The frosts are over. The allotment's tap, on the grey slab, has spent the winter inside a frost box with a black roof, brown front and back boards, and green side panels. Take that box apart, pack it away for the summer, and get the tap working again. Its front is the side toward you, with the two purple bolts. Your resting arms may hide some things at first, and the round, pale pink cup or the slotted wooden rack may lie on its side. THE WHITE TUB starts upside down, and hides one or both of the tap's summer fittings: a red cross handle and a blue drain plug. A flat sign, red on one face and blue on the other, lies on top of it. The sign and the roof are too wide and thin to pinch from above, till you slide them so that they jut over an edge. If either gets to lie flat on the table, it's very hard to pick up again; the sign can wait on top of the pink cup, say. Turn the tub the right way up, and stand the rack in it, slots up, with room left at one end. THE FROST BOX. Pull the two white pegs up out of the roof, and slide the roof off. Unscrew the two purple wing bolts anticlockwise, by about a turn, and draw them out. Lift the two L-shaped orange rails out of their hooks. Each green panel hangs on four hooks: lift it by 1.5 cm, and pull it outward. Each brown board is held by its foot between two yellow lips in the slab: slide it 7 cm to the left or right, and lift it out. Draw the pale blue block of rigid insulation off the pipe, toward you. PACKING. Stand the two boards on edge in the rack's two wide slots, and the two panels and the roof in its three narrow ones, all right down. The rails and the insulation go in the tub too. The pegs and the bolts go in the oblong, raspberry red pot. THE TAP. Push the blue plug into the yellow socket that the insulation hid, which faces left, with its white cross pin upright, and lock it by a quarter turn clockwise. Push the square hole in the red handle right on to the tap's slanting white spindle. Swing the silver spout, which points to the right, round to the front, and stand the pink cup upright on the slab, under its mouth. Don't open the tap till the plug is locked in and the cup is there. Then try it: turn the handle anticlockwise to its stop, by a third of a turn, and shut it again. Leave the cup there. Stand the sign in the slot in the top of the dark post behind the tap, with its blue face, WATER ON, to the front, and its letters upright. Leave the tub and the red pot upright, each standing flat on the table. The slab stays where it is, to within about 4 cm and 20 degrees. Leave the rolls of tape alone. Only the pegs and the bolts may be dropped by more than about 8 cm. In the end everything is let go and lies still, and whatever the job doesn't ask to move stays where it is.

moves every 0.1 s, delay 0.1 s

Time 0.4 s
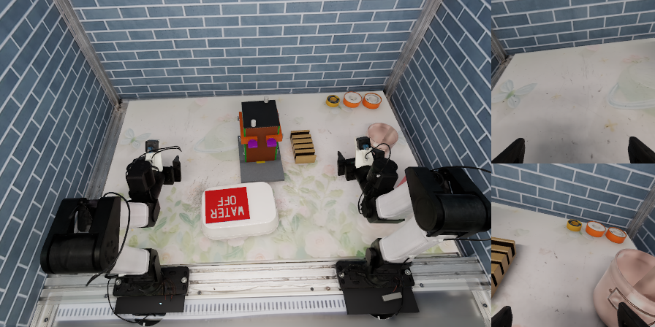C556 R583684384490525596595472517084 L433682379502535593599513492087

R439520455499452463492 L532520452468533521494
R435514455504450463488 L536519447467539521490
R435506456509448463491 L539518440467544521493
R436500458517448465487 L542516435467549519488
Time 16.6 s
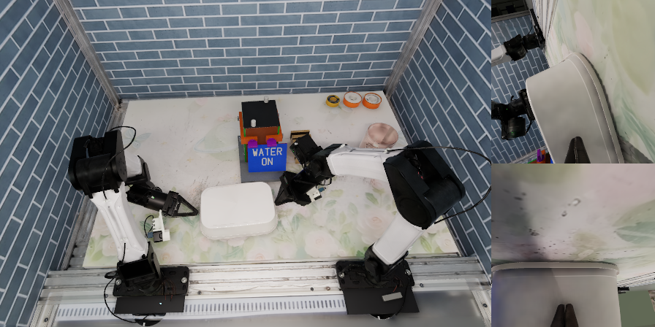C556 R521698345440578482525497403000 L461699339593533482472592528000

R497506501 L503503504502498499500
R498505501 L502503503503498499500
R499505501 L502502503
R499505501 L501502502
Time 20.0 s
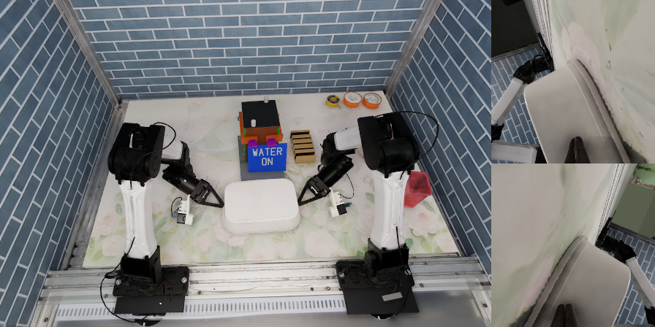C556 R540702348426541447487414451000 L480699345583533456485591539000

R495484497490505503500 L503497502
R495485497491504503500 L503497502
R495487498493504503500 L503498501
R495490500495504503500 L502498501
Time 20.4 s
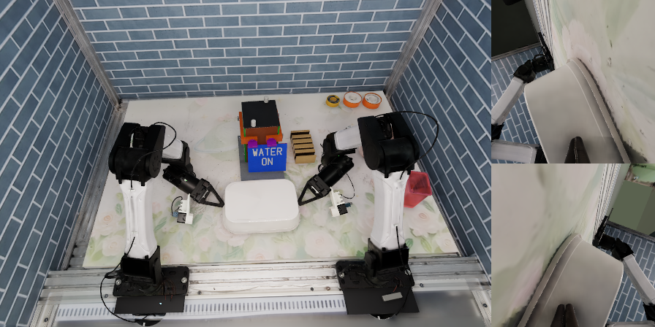C556 R540700347426539446486412455000 L481699346583533456485591538000

R496492501496503503500 L502498500
R496492501497503503500 L502498500
R496493501497503503500 L502498500
R496493501497503503500 L502498500
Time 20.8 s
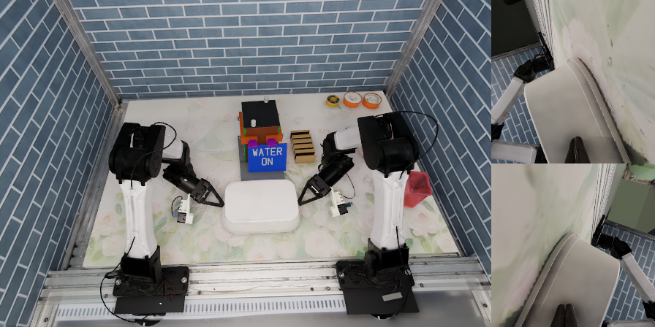C556 R540699347425538445486411457000 L481699346583533456485591538000

R496493501497503503500 L502498500
R493490503498504505500 L505495502500499497500
R489488506499506508500 L509493505500497495500
R488488506499506508500 L509493504500497495500
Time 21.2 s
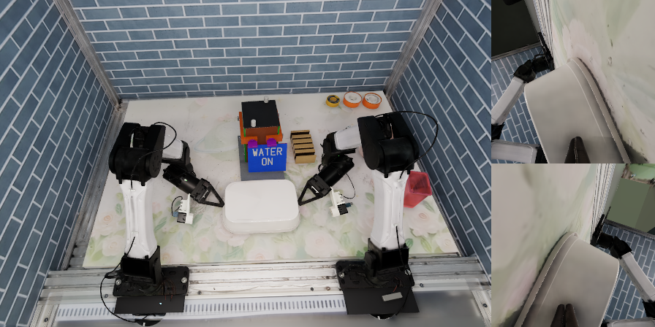C556 R540699347425538445486411457000 L481699346583533455485591538000

R488489505499505507500 L510493504500497495500
R489479505499506507500 L510483504501497495500
R489469505498506508500 L510473504501497494500
R489461504502507510500 L510465503505496492500
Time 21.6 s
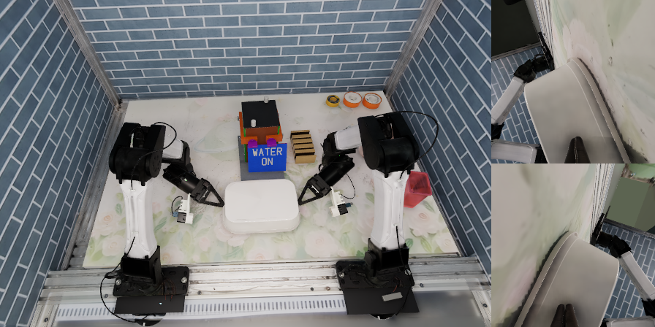C556 R540699347425536445486410459000 L481699345583532455484592537000

R489455505507507513500 L510458504509496490500
R490454505514506517500 L510456505516497487500
R490456503517504519500 L509459503519497484500
R490460501520503521500 L509462502521497482500
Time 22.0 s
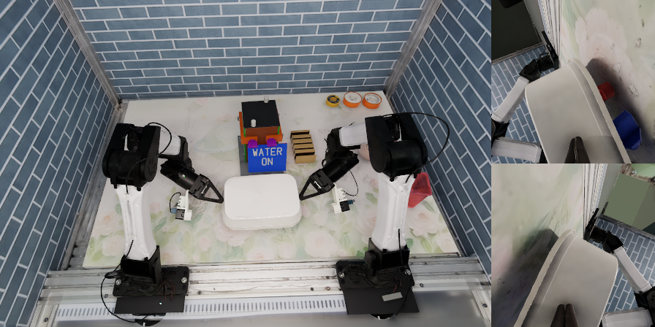C556 R540691348422536449491413452000 L481692346584534457487588545000

R491462500522502521500 L509463502523497480500
R491462500524503521500 L509462505525496480500
R492462500524503521500 L509461506526496479500
R492465500525503520500 L509462507527495479500
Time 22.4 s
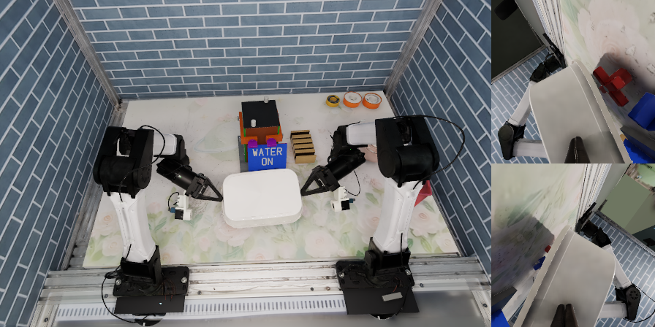C556 R540684348417533456504423436000 L481686344585534460497579561000

R493467500526503519500 L509464508528495479500
R493471499526503518500 L509467508529495479500
R494474499528503517500 L509470510530495480500
R494480499529502516500 L509474510531495480500
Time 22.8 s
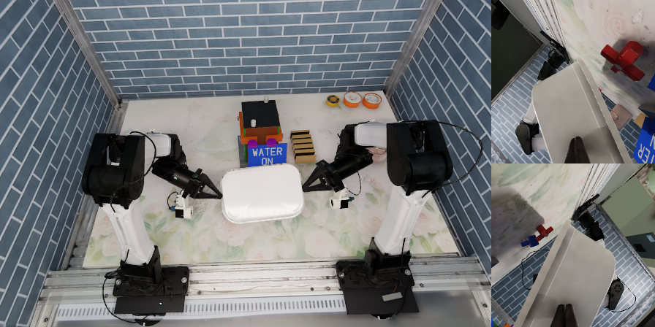C556 R540676347411529465513442419000 L481679343588534468505562578000

R495484500530502515500 L508476511533496480500
R495488500531501515500 L508479511533497480500
R496491501532501514500 L508481512534498480500
R496493501533499513500 L508482511535499481500
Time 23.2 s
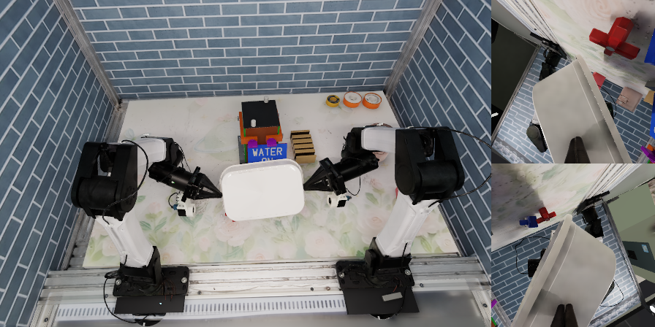C556 R540674347408526472516461409000 L482678343591534475509544589000

R497493501534498511500 L508481511536500481500
R497493501535497510500 L507480511537502482500
R498494499535495509500 L507480511537504482500
R498495499535494509500 L507481510537505483500
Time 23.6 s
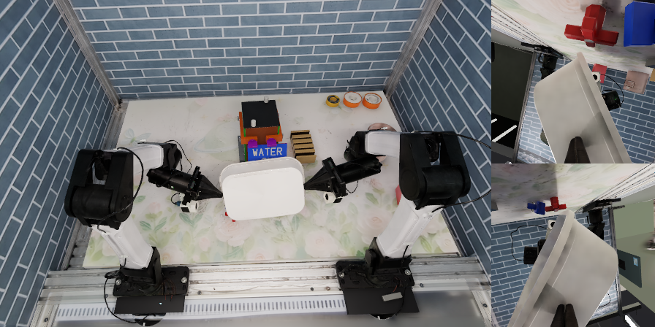C556 R540673347405524478519487403000 L482678343592533480514519597000

R498496499535493508500 L507481508537506483500
R499496498534492508500 L506481507537506483500
R499497497534492507500 L507481506537507483500
R499497497534492507500 L507481505537507484500
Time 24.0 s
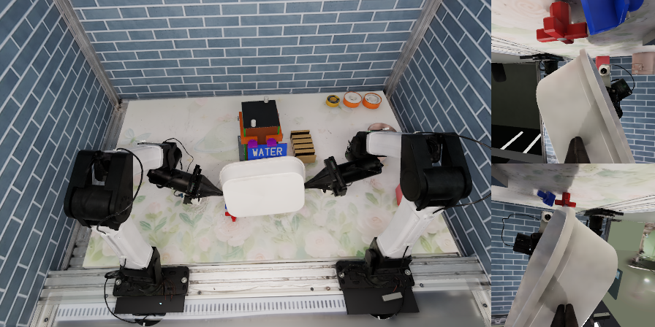C556 R541673347405523480525519405000 L482678344593532483522490597000

R499498497533492507500 L506482505537507485500
R499498497525494505500 L506483504529505486500
R499498497517496503500 L507484504522503488500
R499498497510497502500 L507485503516502490500
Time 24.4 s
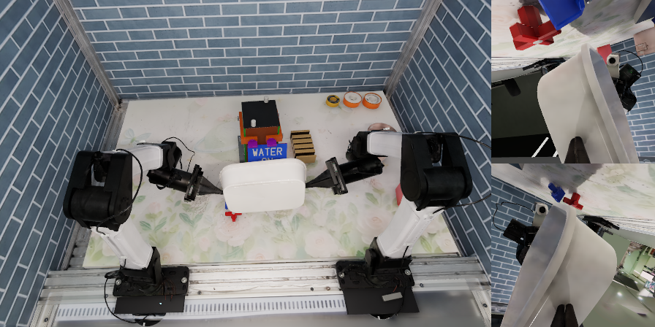C556 R541673347405523480528541413000 L483677345594530484526469592000

R499498497507498502500 L507485503513501491500
R499498497506498501500 L507485504512501491500
R498499497505498501500 L506485503511501492500
R498499497504498501500 L506485503511501492500
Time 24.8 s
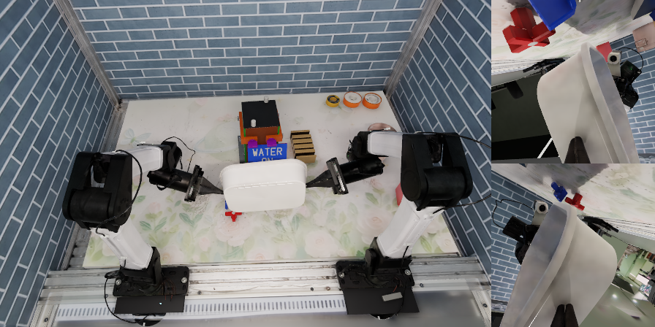C556 R541673347405523480528543414000 L483677345594530484526467591000

R498499497504498501500 L506485503510501492500
R498499497504499501500 L506485503510501492500
R498499497504499501500 L506485503510501492500
R498499497504499501500 L506485503510501492500
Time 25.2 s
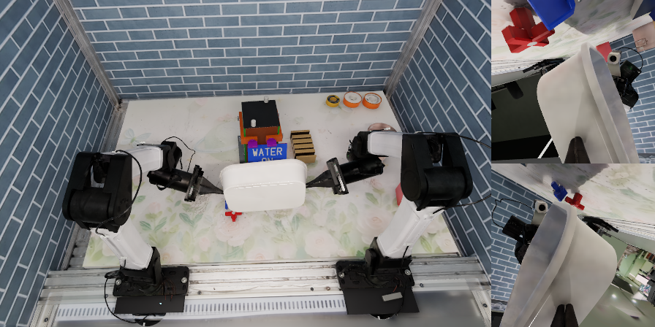C556 R541673347405523480529544415000 L483677345594530484526466590000

R498499497504499501500 L506485503510501492500
R498499497511497502500 L506485503517503491500
R498499497518495503500 L506485503524505490500
R499499497524493504500 L507485503531507489500
R500499497528491504500 L507485503534508489500
R501499496529490504500 L509485502536508490500
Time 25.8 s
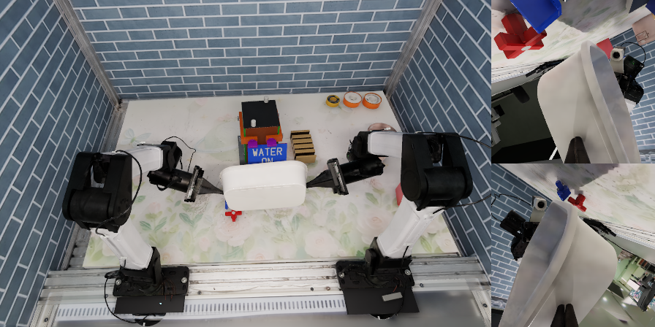C556 R542673347405523480530557423000 L483677345594530484529453583000

R503499495530490503500 L510485501536508490500
R505500493530489503500 L512486498537509491500
R507501490529488502500 L513487498537509492500
R509502488529487501500 L514489497536510493500
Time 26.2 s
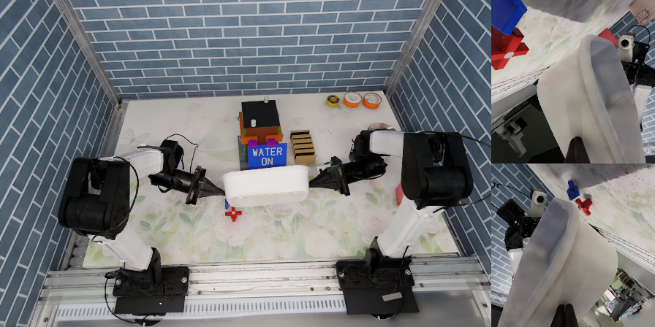C556 R543672347405524480531575441000 L485675342594531484533435569000

R510503485528486501500 L515491499537509494500
R512505483527486500500 L516494500537509494500
R512507482526485500500 L516495499538509494500
R513510480526485500500 L518495501539509494500
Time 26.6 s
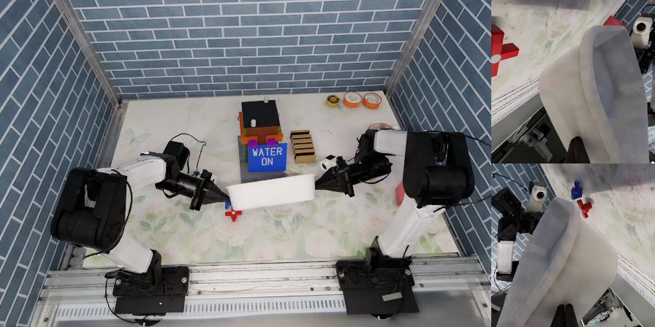C556 R547672345406526479533587464000 L489676337592534481539423551000

R514513478526484500500 L519496503541509494500
R515516475525483500500 L520498505542509494500
R515518473524483500500 L521498507543509494500
R515519472524482500500 L522499509543509493500
